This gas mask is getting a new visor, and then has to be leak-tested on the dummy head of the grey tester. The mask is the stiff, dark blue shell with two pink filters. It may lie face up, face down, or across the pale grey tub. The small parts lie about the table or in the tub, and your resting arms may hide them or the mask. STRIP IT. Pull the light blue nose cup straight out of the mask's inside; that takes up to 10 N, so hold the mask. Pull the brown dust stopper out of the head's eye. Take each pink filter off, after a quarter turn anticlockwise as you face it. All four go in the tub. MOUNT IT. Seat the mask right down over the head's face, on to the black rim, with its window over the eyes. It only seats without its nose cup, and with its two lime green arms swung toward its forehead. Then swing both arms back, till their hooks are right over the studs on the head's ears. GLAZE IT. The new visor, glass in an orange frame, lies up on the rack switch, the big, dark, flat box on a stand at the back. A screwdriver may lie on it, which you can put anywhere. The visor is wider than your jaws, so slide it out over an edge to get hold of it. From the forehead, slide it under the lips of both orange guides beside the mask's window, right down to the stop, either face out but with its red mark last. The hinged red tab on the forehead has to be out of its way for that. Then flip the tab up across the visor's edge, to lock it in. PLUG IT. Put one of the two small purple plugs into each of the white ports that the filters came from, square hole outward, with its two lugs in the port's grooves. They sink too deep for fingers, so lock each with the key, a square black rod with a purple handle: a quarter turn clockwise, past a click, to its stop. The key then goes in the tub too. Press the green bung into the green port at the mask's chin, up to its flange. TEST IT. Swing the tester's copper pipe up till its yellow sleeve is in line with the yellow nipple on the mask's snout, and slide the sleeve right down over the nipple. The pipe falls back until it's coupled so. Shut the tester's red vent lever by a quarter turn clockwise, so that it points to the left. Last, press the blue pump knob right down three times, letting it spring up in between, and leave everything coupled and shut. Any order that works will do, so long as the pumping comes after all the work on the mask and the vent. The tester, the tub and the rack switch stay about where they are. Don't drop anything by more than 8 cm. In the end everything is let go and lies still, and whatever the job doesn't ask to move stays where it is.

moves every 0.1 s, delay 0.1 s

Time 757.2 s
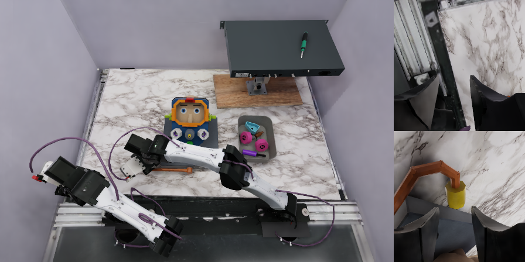C560 R451724349464590523437458566045 L402695309443577529526483595044

L502499500
hold
hold
hold
hold
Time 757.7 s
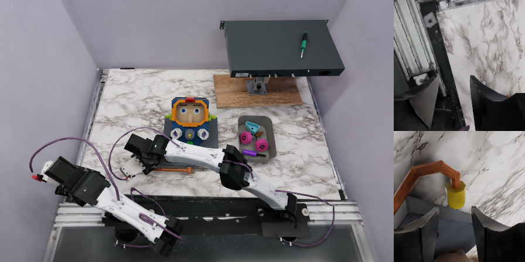C560 R451724349464590523437458566045 L403695309443576530527483595044

hold
R496507502
R494514505500499500500
R494514504
R494516505
R493513505
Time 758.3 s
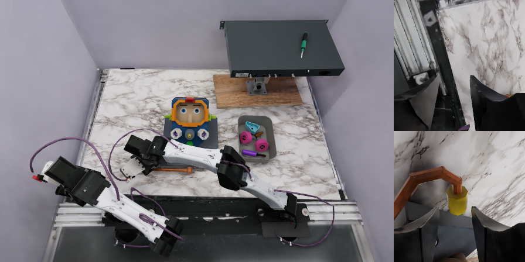C560 R450728349466591523436459566045 L403695309443577530527483595044

R492509506500499503500
R492506506501499503500
R493505507501500503500
R495507507
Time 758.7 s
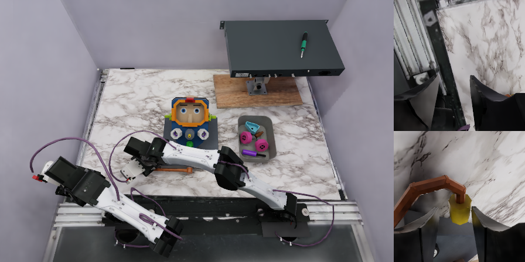C560 R449731349466591523436459565045 L403695309443577530527483595044

R495509508
R495509508
R496510509
R497507508
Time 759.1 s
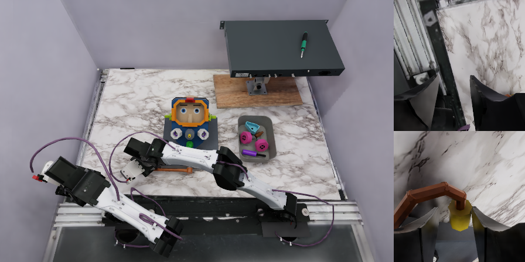C560 R449733350465591523436459565045 L403695309443577530527483595044

R497503507
R498502506
R498502505
R498502505
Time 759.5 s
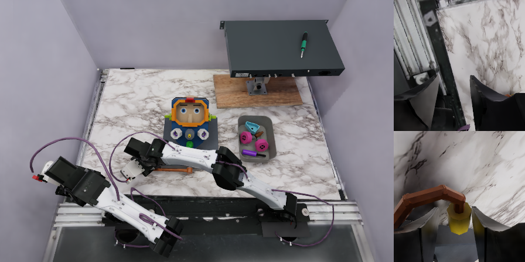C560 R448734350465591523436459565045 L403695309443577530527483595044

R499502505
R499502505
R499502503
R500502501
R500502498
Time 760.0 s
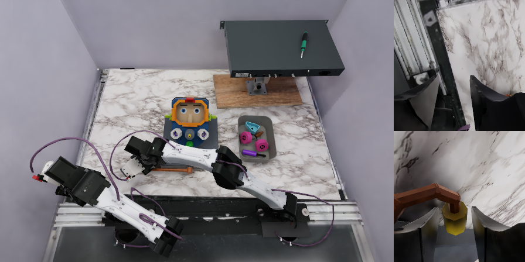C560 R448734352464590524437457565045 L403695309443577530527483595044

R500502497
R500502497
R501502497
R501502497
R501502497
R501501498
R501501498
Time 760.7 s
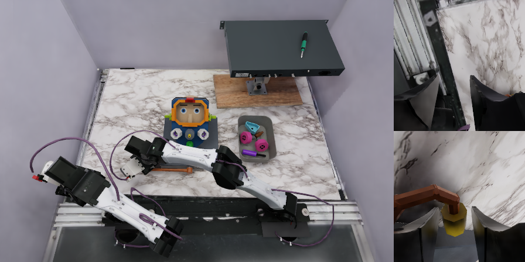C560 R448734352463590524437457565045 L403695309443577530527483595044

R501501498
R501501498
R501501499499500499474
R502501500499500499474
R502500500499500499480
R501500499499500499489
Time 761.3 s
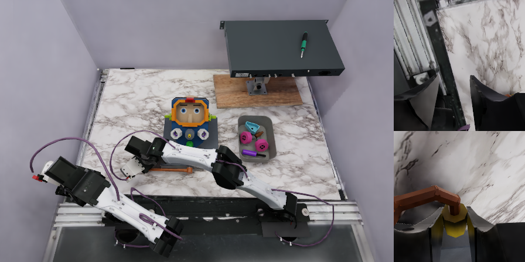C560 R448735352463590524437457565031 L403695309443577530527483595044

R501500499499500499489
R501500499499500499489
hold
hold
hold
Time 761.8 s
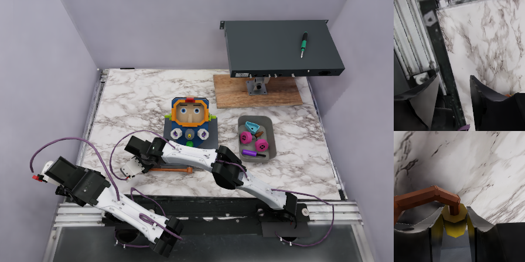C560 R448735352464590523437458565031 L403695309443577530527483595044

hold
R502487498500499508490
R502475498500499516490
R504463497499499522490
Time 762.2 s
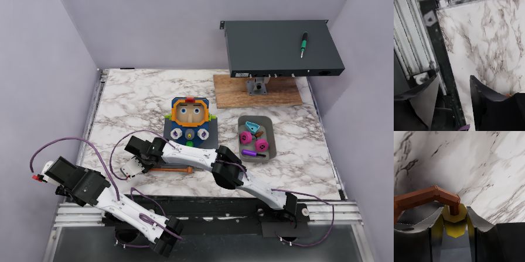C560 R448735352462589524438456565030 L403695309443577530527483595044

R505450496498499524490
R508446494496499523490
R511444493495499523490
R516442492494498523490
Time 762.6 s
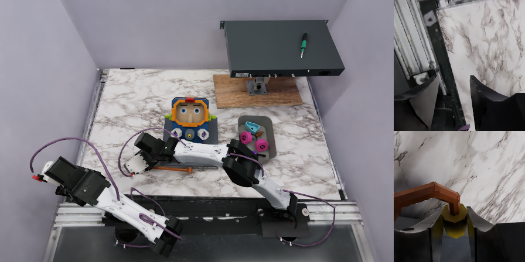C560 R448727353444579524448444564030 L403695309443577530527483595044

R520441492494498523490
R524442491494498522490
R526445491495498522490
R530451491495497521490
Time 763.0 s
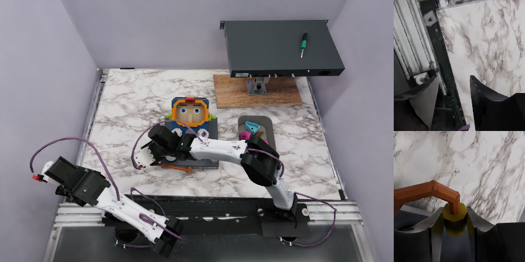C560 R453714352428566519461437567031 L403695309443577530527483595044

R532455491496497521490
R534459491496496521490
R535462491497496521490
R537466491498495522490
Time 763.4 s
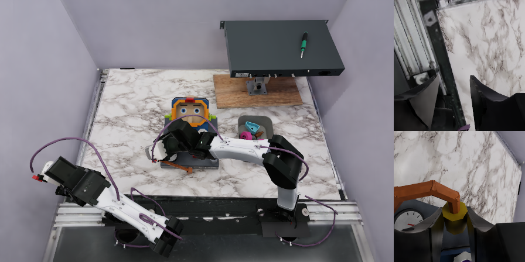C560 R461703352415551516473433569030 L403695309443577530527483595044

R537469491498495524490
R536474491499496525490
R532478492500497523490
R527482492500497521490
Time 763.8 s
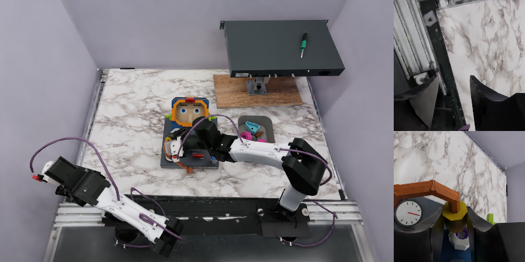C560 R472695352406531514487430570030 L403695309443577530527483595044

R518486492500497515490
R516488492500497513490
R515489493500498512490
R516489493500498512490
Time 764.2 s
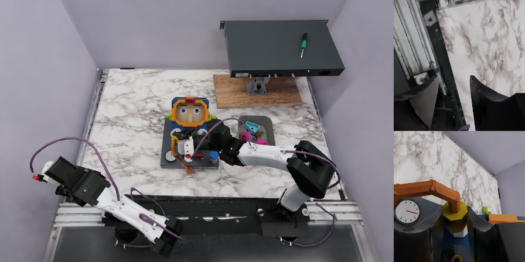C560 R477693351403519514496428570030 L403695309443577530527483595044

R515489493500498512490
R514490493500498511490
R514490493500498511490
R514490493500498511490
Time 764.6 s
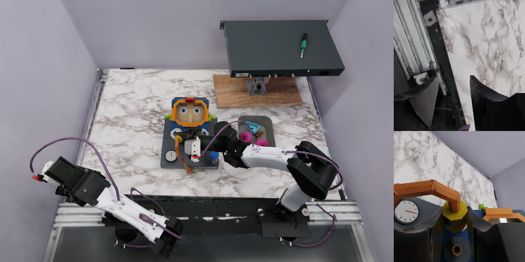C560 R480692351402511513501428569030 L403695309443577530527483595044

R512490493500498510490
R509491493500499508490
R507492493500499506490
R506492493500499505490
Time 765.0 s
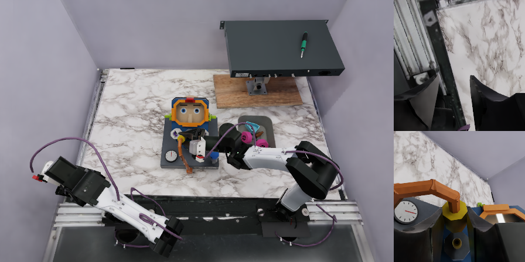C560 R482691351401506513504428569030 L403695309443577530527483595044

R505492493500499504490
R505492494500499504490
R504492494500499504490
R503493495500499503490
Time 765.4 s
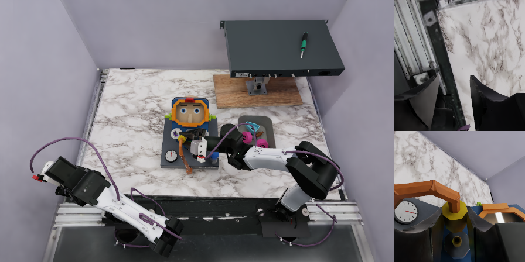C560 R483691351401505513506428569030 L403695309443577530527483595044

R502495496
R500496498
R500496499
R499496499
